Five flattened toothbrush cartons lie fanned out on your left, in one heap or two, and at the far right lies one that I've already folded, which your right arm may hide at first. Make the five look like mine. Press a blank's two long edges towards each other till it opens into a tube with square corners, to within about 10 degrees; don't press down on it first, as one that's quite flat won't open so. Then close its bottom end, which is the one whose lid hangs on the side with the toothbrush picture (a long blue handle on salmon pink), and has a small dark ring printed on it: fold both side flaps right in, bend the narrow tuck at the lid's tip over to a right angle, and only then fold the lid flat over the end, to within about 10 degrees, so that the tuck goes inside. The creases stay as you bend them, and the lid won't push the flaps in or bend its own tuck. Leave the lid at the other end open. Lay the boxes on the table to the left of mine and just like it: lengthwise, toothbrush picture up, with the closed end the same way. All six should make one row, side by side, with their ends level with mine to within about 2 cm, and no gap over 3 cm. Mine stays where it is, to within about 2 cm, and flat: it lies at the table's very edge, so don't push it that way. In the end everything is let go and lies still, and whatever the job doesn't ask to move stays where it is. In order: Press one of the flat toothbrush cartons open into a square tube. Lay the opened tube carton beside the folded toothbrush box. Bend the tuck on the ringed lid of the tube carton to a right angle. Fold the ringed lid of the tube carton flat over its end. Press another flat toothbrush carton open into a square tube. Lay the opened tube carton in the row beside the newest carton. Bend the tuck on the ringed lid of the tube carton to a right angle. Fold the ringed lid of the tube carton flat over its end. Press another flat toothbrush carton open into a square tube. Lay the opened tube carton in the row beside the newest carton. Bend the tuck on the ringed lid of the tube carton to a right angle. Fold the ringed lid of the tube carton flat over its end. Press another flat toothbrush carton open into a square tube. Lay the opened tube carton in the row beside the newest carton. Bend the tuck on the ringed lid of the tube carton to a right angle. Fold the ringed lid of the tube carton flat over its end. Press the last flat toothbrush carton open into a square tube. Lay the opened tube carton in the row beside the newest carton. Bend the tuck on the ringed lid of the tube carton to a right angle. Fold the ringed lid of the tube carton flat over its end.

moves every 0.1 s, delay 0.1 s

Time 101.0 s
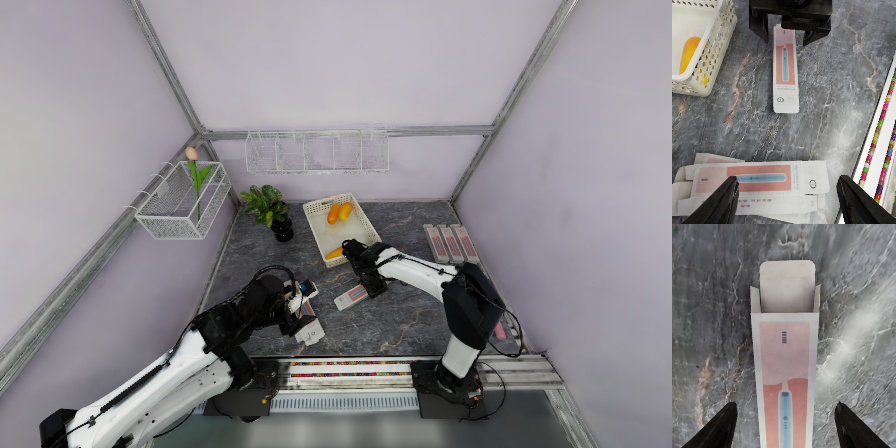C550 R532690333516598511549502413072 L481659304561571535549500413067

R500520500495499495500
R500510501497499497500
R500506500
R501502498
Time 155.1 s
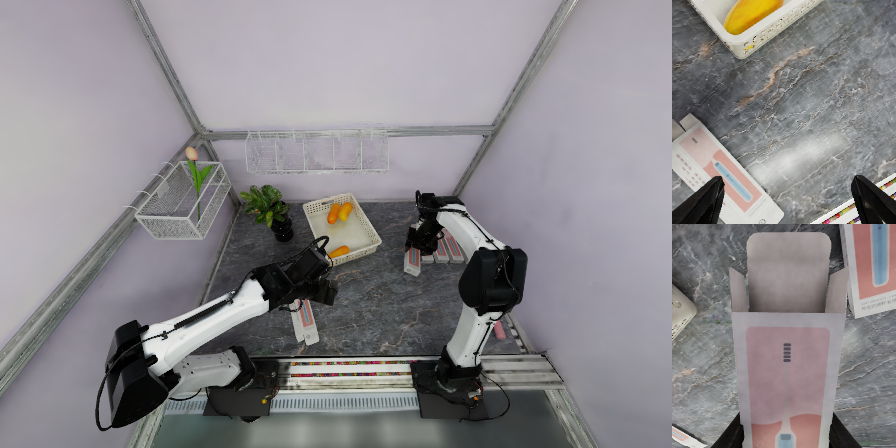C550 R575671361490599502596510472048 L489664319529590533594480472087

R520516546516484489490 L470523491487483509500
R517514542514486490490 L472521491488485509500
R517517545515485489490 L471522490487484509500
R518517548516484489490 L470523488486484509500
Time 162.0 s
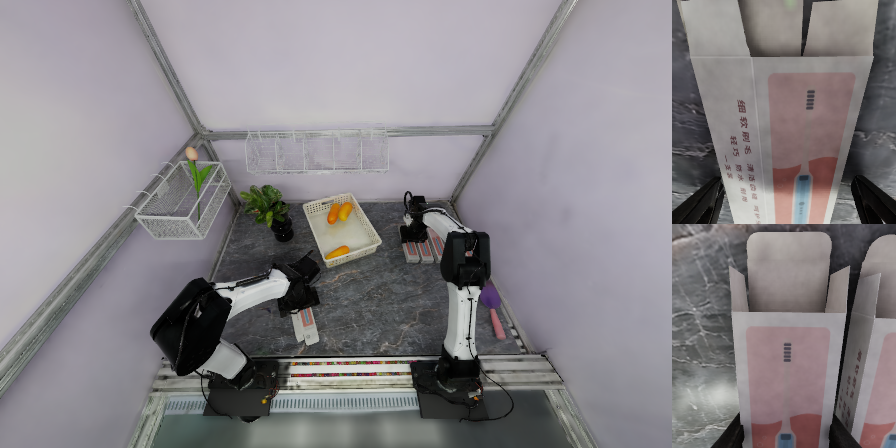C550 R582694387501598517600498501047 L470696315501600501594499533087

L496506493
L496506493
L496506493
L496506493
R500500499499500500514 L496506493498500501481
R500500499499500500509 L496506493498500501481
R500500500499500500505 L498505495499500500489
L500505495
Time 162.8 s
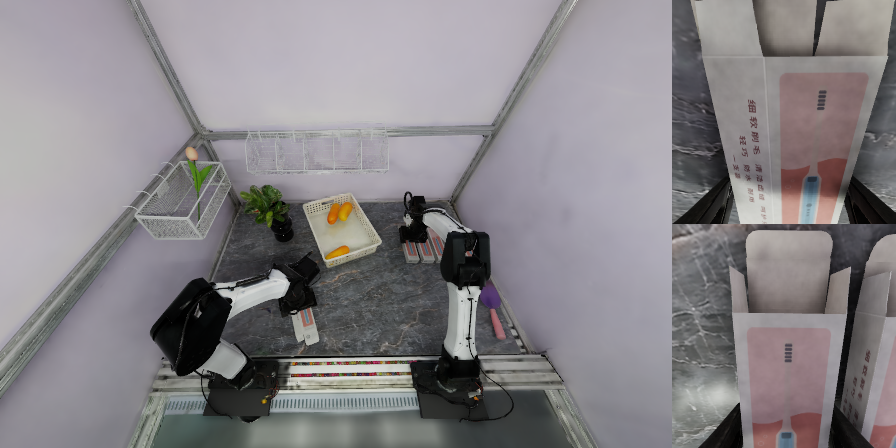C550 R582694387501599517600498501056 L469696315499600500594501533073

L500505495
R500499502 L500505495
R500497503 L500505495499500499506
R500490504503500500500 L499497495
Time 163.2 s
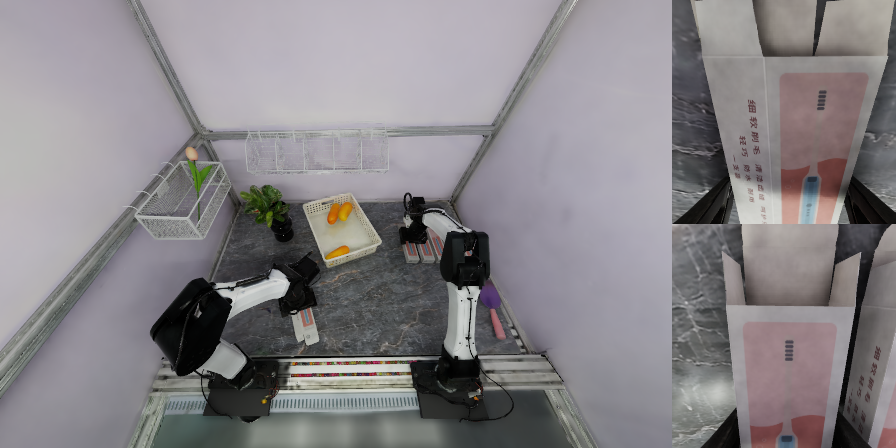C550 R582695386501599515600498501056 L469696315499600500594501533073

R500484504504500500500 L499490495
R500474503506500500500 L500481496
R500463503508500500500 L501472497
R500453503510500500500 L502467498499500498490
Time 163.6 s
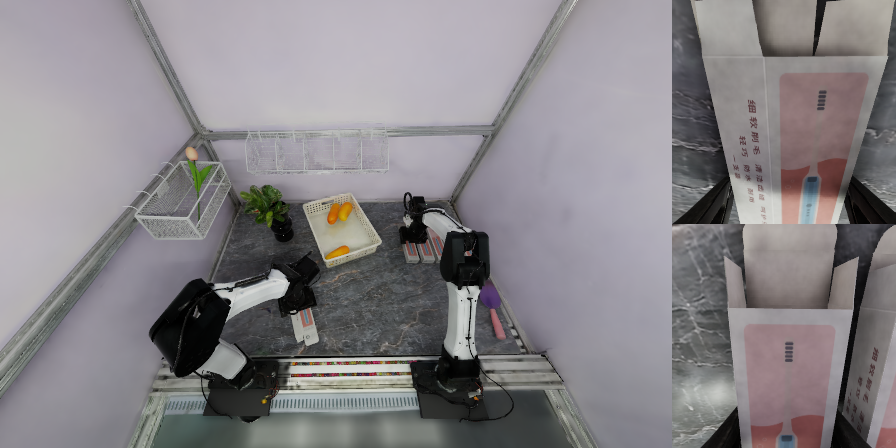C550 R582694386501599516600498501056 L468694315499600500595501533073

R500446503512500500500 L501468497
R500457502510500500500 L498478494
R500472500507500500500 L497487491
R500486498503500500500 L498492492498500499484
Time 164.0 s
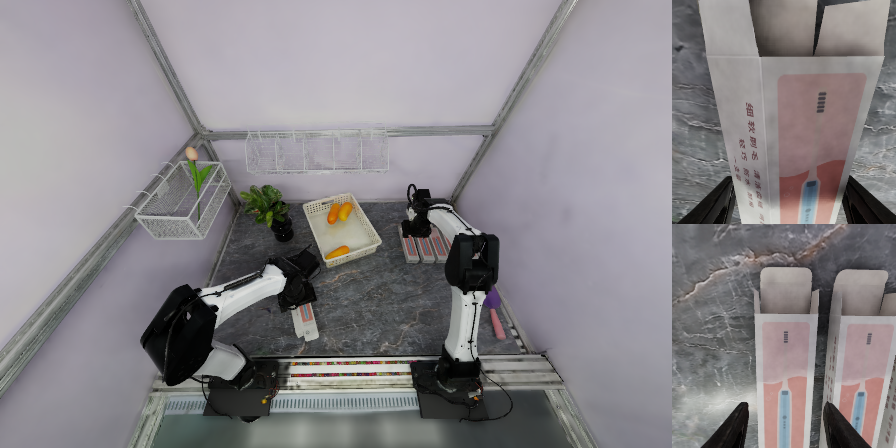C550 R582682388501597525600499501056 L469687315499600501595500533067

R500492496 L500493494499500498487
R500492497 L501493496499500498492
R500492497 L501493496
R500491498 L501495496
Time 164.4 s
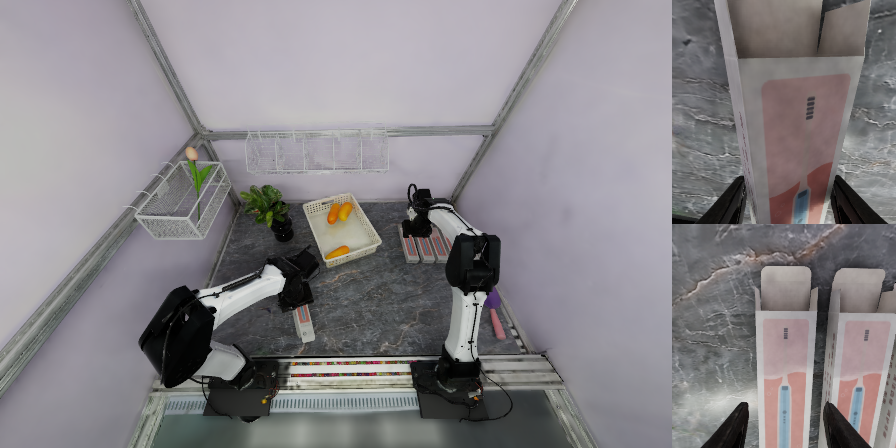C550 R582683387501597524600499501056 L468686314500600500595501533056

R500490500 L502496498
R500491502 L502498500
R500496502 L501499501
hold
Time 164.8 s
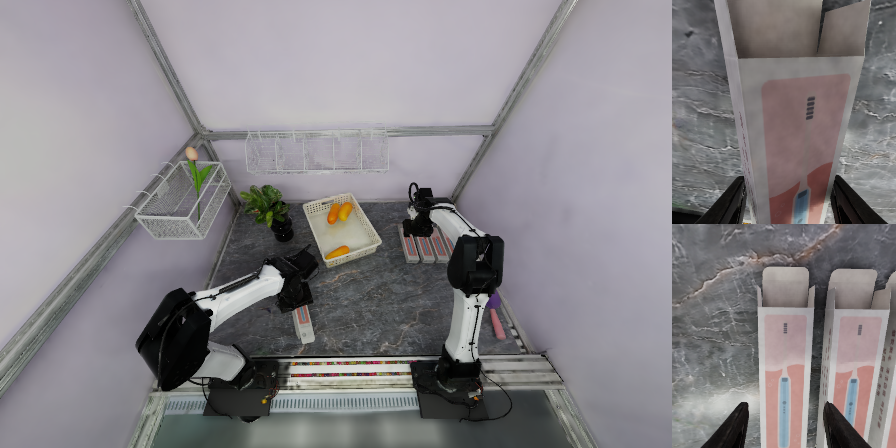C550 R582680387501597526600499501056 L469686314501600499595500533056

R500502501
hold
hold
hold
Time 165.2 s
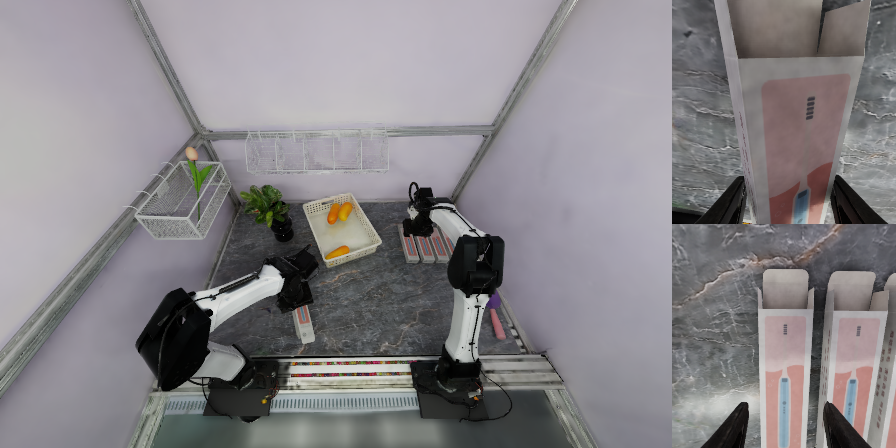C550 R582680387501596526600499501056 L469686314501600499595500533056

hold
R501501495500504500517 L512499496501508499500
R502500490500508501517 L525498492500516498500
R502498486500511502509 L534498489500523498500
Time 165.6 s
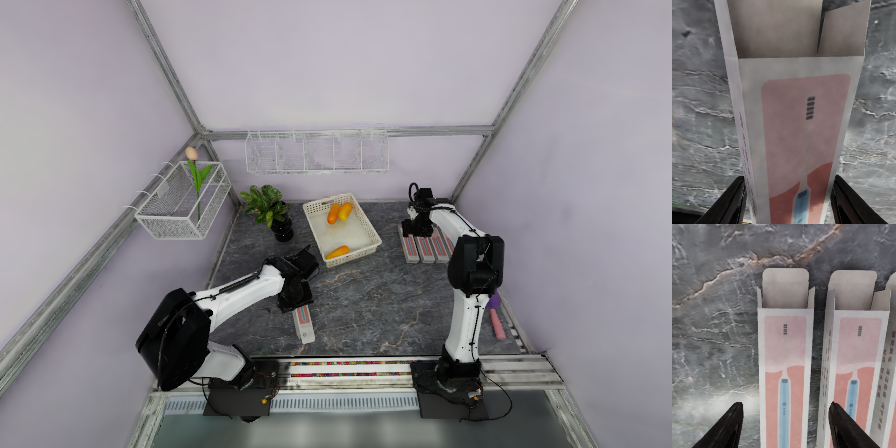C550 R582682384501597524600499499072 L473684313502600500597498524056

R503492487501514502500 L537499488499525498500
R503490489502515502500 L535503487498525499500
R504492489502516502500 L534504487498526500500
R504494487501516502500 L535504490498526499500
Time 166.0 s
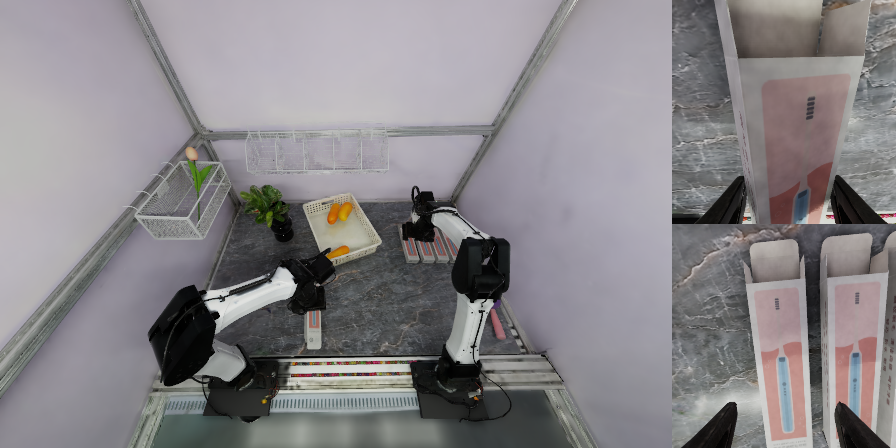C550 R582680380502597524599502487072 L486683310505600500600495498056

R504495487501516502500 L536504492498527499500
R504495487501516502500 L536505497498527500500
R504494487501516502500 L536506499498527500500
R505495487501516501500 L535506503498528500500
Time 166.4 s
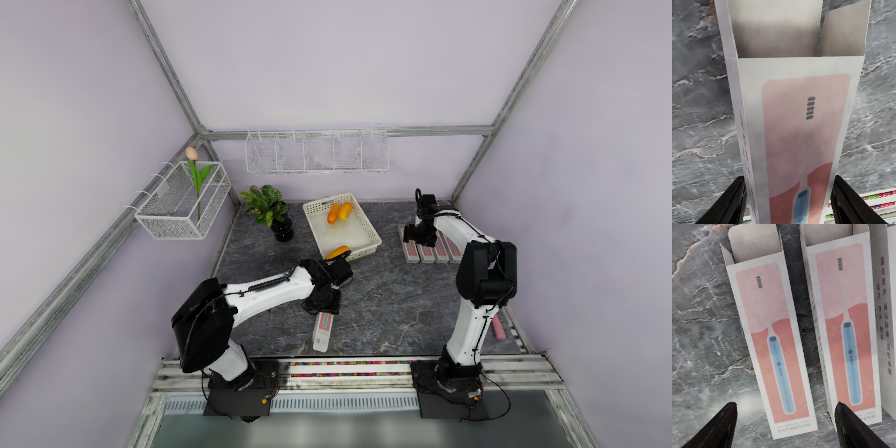C550 R583680375503597523597504474072 L498682311507600499596493473056

R505495487501516501500 L533507505498528500500
R505495487501516501500 L533507508497529500500
R505495487501516501500 L532508509497529500500
R505495487501516502500 L531509510497530500500
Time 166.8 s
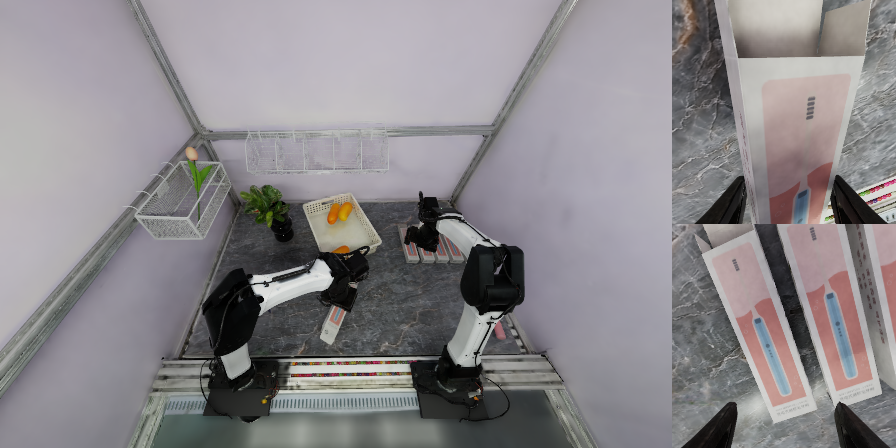C550 R584679370504597523592505462072 L510682316509600497586490449056

R505495486501516502500 L529510510497530501500
R505496486501517501500 L529511511497530501500
R506496486501517501500 L528512511497530501500
R506496486500517501500 L527514511497531501500
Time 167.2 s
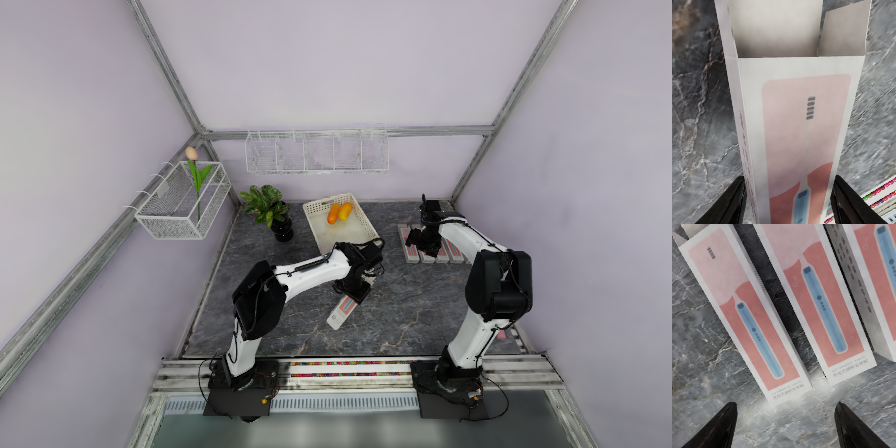C550 R584678366505597522586507450072 L521682323510599495569489428056

R506496486500516501500 L527515510497531501500
R506497485500517501500 L524522509496524502500
R507497483500517501500 L521529507496516503500
R507497483500517501500 L510533500495510505500
